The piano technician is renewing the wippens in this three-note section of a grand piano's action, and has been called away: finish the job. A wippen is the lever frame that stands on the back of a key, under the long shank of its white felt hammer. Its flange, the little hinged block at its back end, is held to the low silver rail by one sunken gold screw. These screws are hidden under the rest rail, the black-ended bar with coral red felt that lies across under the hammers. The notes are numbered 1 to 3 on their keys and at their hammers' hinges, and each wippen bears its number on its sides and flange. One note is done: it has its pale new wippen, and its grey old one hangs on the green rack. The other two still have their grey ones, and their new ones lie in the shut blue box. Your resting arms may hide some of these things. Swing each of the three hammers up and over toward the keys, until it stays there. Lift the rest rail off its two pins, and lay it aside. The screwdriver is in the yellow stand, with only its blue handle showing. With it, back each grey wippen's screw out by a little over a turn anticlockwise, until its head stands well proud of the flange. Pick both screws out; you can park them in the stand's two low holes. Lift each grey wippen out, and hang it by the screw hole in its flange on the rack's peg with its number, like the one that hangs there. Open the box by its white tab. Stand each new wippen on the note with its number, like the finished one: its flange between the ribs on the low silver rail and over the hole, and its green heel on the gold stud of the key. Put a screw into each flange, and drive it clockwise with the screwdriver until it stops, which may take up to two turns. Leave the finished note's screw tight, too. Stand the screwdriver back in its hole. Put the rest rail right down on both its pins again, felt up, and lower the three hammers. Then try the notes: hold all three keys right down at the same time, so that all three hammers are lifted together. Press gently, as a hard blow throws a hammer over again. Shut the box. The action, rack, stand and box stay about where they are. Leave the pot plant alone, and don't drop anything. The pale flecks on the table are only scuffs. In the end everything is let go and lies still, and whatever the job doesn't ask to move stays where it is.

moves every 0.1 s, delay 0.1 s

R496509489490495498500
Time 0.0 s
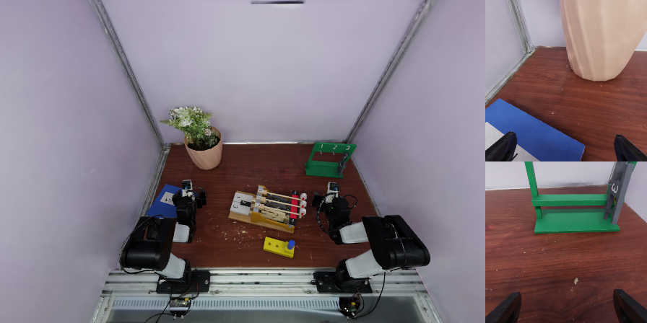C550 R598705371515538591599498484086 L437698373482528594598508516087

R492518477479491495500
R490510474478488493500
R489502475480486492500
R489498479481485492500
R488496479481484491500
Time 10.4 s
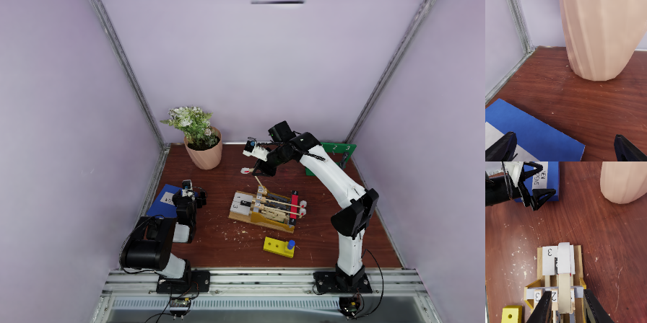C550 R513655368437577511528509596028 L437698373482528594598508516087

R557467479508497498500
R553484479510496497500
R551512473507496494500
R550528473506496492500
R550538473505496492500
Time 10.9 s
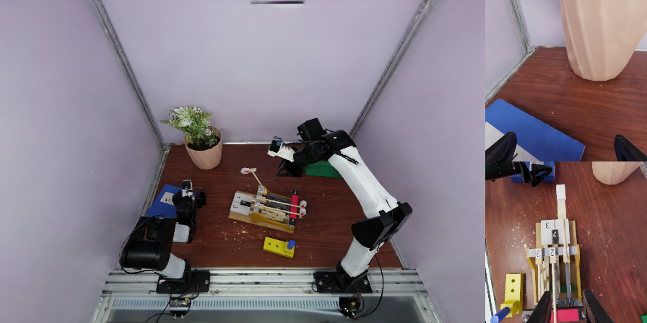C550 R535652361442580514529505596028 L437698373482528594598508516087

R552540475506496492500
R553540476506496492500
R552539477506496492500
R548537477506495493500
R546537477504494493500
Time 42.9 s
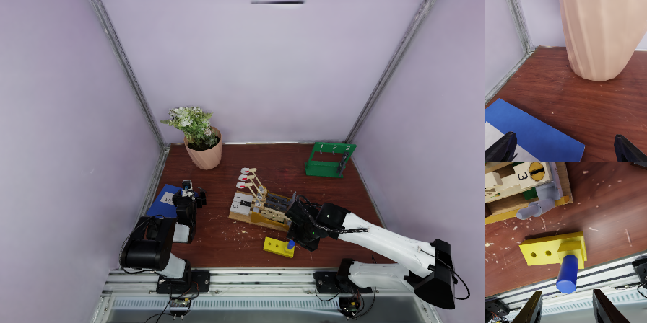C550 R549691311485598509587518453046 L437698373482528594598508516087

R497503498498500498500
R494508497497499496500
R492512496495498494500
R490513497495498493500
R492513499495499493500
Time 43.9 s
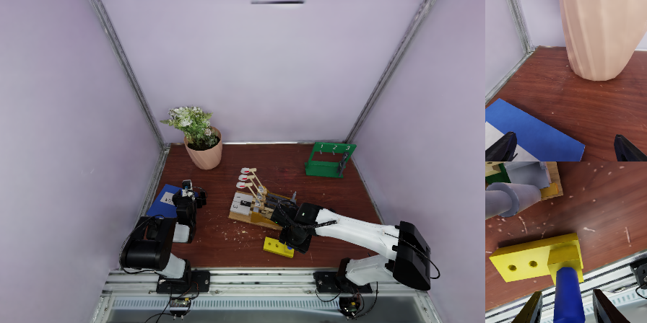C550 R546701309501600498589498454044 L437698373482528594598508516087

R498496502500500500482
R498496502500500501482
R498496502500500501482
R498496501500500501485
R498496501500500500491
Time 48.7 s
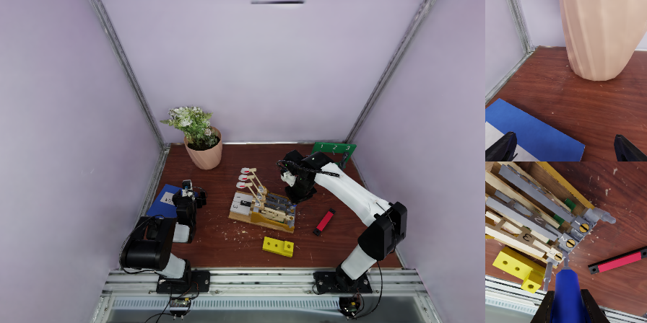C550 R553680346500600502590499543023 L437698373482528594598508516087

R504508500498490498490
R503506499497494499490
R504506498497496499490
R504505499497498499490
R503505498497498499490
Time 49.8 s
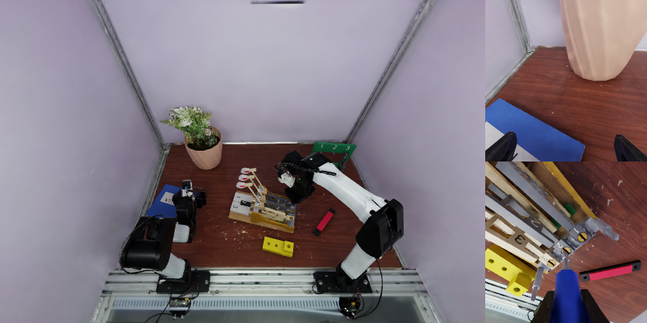C550 R554683348501600502585498553023 L437698373482528594598508516087

R501503498
R501501498
R501501498
hold
hold
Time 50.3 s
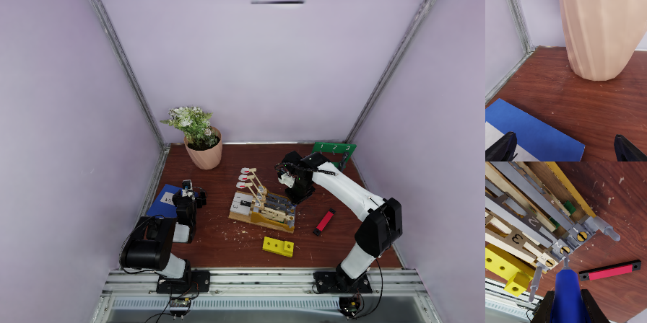C550 R554684348502600500584498554023 L437698373482528594598508516087

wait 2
R499501500500499500490
R499502501499498500490
R498503501499497500490
R497504501499496499490
R497503501499497500490
R497503501499497500490
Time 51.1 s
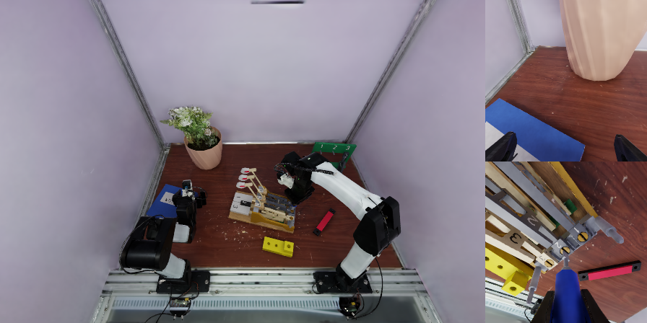C550 R554685348503600499583498556023 L437698373482528594598508516087

R497503501
R496504501499499500490
R497503501
R497502501
R497500501
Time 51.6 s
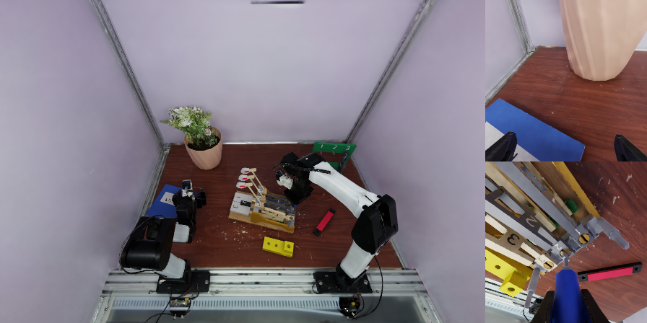C550 R554687348504600497582499557023 L437698373482528594598508516087

R497499501
R497499501
R497499501
R497499501
R498499502
R498499502
R498499502
R499499502
R499499502
R499499502
R499499502
R499499501
R499499501
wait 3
R499500500500476500490
R499500500501452500490
R498501499501431501490
R498501498501419501490
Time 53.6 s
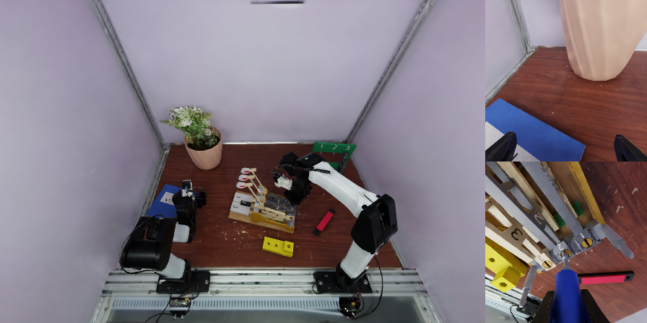C550 R554687348503600497568500574023 L437698373482528594598508516087

R499501497501415500490
R499501497501413500490
R500501495501412500490
R500501494500411500490
R501501494500434500490
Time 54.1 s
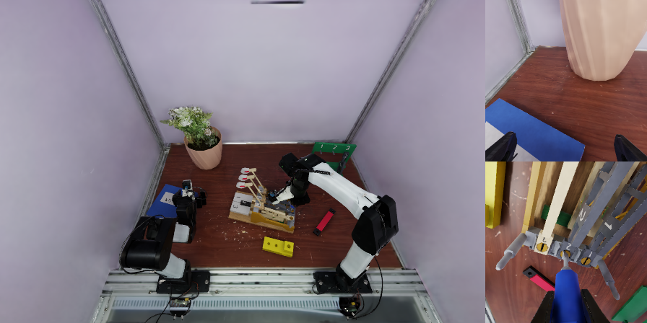C550 R553687348504600500476501597023 L437698373482528594598508516087

R501501494500458500490
R503492492503482502490
R504482490506496504490
R504482490506500504490
R504486490503500502490
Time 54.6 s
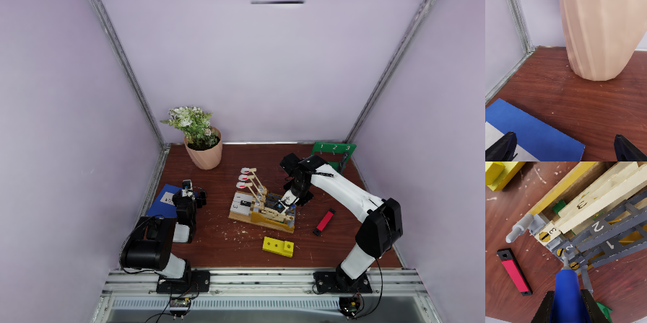C550 R553684348501600505440496580023 L437698373482528594598508516087

R504496490499522500490
R504502490495545500490
R504502491494564500490
R504502493493573500490
R503501494493578501490
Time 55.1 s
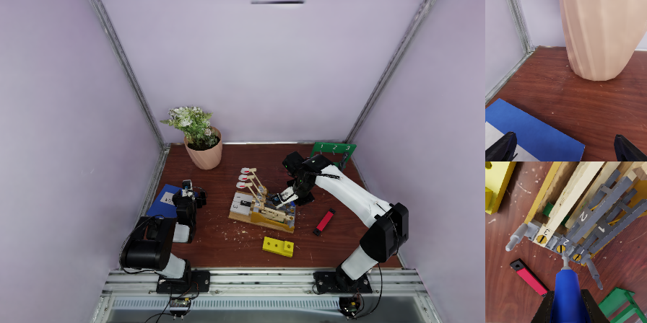C550 R553682348500600507474493596023 L437698373482528594598508516087

R503501494493581501490
R503501494494582501490
R502501496494582502490
R503502496495583502490
R504502496495583503490
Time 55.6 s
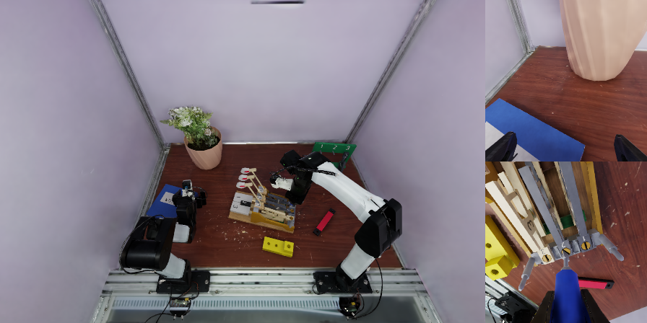C550 R552682348501600503562498578023 L437698373482528594598508516087

R505503496496584503490
R505503496496584502490
R506504495496584502490
R506505495496584502490
R508506495496584502490
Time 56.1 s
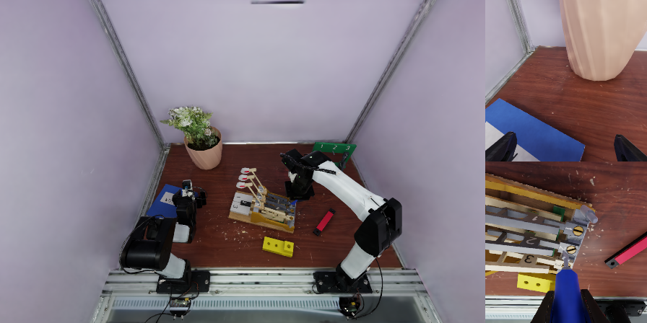C550 R553682348498600500600502492023 L437698373482528594598508516087

R509505494497583501490
R508502495498561501490
R506499495500539500490
R505497496501521500490
R506497495501511500490
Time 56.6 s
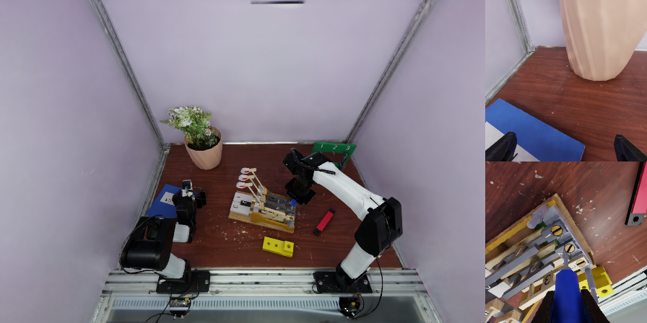C550 R553685348496600499567502426023 L437698373482528594598508516087

R506497494500506500490
R506497494500504499490
R506497495
R505499496
R505501497
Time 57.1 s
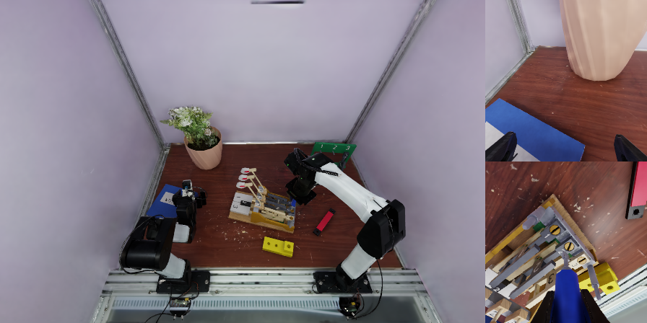C550 R553684347495600501561503421023 L437698373482528594598508516087

R504501497
R503501498
hold
hold
hold
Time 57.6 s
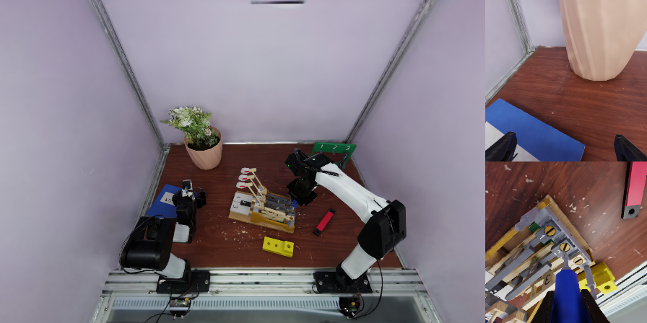C550 R554684346496600499561502421023 L437698373482528594598508516087

hold
hold
hold
R500495499500490500490
R500491497499480499490
R498492499499460498490
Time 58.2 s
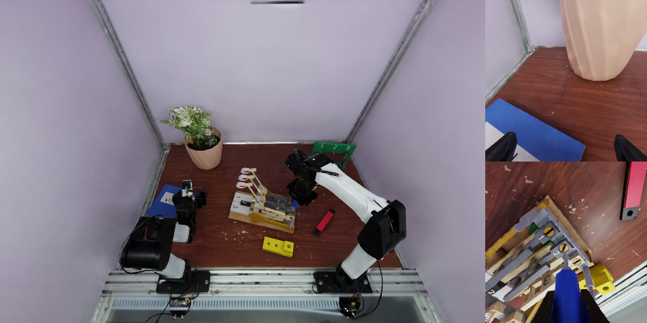C550 R555684346497600499564501423023 L437698373482528594598508516087

R495493503500443498490
R494497506500430498490
R494503506499424496490
R492505505499420496490
R492504505500419497490
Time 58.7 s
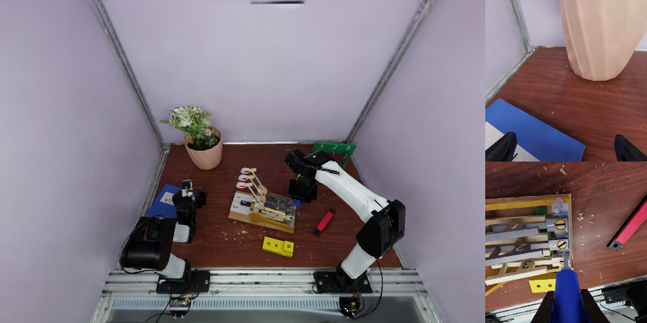C550 R556681346501600499598499479023 L437698373482528594598508516087

R492502505500418498490
R491501505500418498490
R490501504501418499490
R489500504501418499490
R491502505501440500490
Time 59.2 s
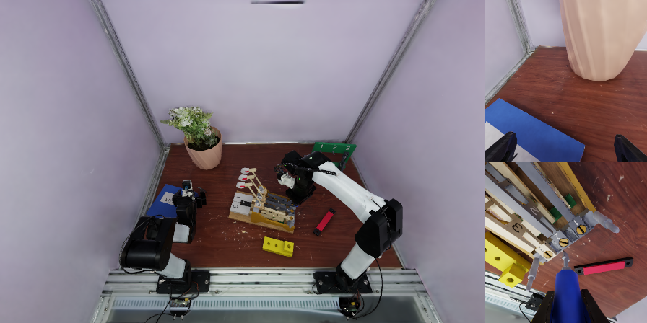C550 R555682346505600500574496567023 L437698373482528594598508516087

R493503504501462501490
R494504504500480502490
R495504504500489502490
R495503504501493503490
R495504504501496503490
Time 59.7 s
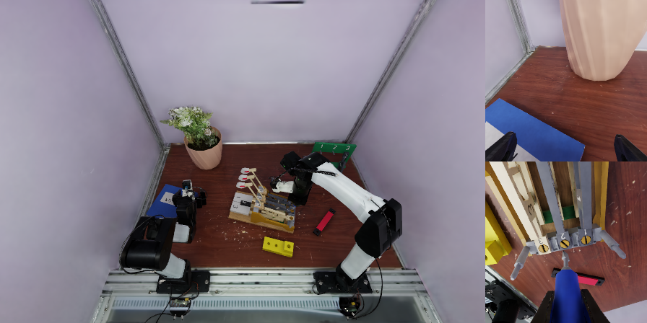C550 R555682347506600502542496591023 L437698373482528594598508516087

R495504503500497503490
R494503503501498503490
R494502503501498503490
R495501503501499503490
R494500503501499503490
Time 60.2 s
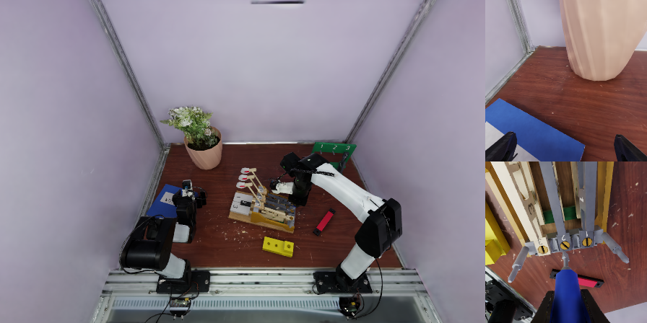C550 R555684347506600502540496592023 L437698373482528594598508516087

R494500503501499503490
R494500502501499503490
R495500502
R496500501
R497500500
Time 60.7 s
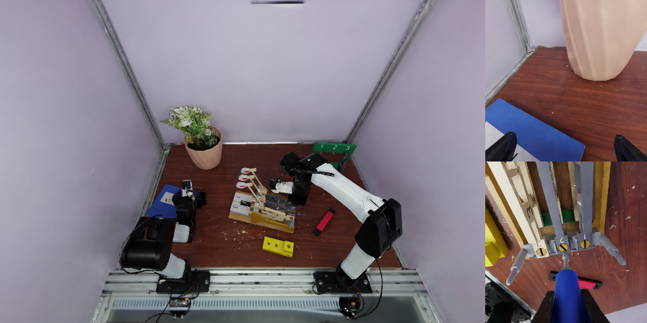C550 R554684348505600503539495592023 L437698373482528594598508516087

R498500499
hold
hold
hold
hold
